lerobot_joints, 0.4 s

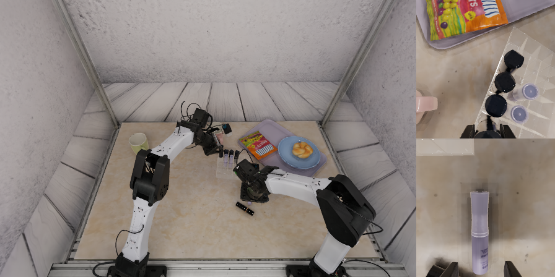R joints 40 100 61 -40 11 46, 282 -115 45, 26 -4 -96, -14 -99 0, 38. L joints -23 132 114 -43 31 41, 476 10 119, 18 -64 -75, -96 -29 1, 20. Camera -135 61 887, 66 0 -75, 0 -100 0
{"right_j1.pos": 40.1, "right_j2.pos": 100.3, "right_j3.pos": 61.1, "right_j4.pos": -40.3, "right_j5.pos": 11.5, "right_j6.pos": 46.2, "right_grip.pos": 41, "left_j1.pos": -23.1, "left_j2.pos": 131.6, "left_j3.pos": 114.1, "left_j4.pos": -43.1, "left_j5.pos": 31.1, "left_j6.pos": 41.2, "left_grip.pos": 21}

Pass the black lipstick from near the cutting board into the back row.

{"right_j1.pos": 40.1, "right_j2.pos": 100.3, "right_j3.pos": 61.1, "right_j4.pos": -40.3, "right_j5.pos": 11.5, "right_j6.pos": 46.2, "right_grip.pos": 41, "left_j1.pos": -23.0, "left_j2.pos": 132.2, "left_j3.pos": 114.0, "left_j4.pos": -43.0, "left_j5.pos": 30.7, "left_j6.pos": 41.0, "left_grip.pos": 0}
